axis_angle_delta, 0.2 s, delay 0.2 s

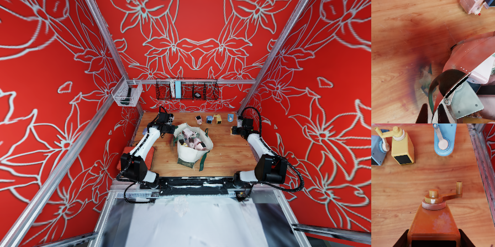R 382 -359 158, 69 -8 -72, -9 -100 3, 48. L 354 180 198, 51 -29 -81, -32 -94 13, 10. Camera -149 80 879, 64 -1 -77, -1 -100 1

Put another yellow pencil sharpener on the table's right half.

right position: 7.7 -5.4 -5.4; rotation: 0.00 -0.86 -0.52 15.7; gripper: 0.5
left position: 0.0 0.0 0.0; rotation: 0.85 0.01 0.52 0.1; gripper: 0.0
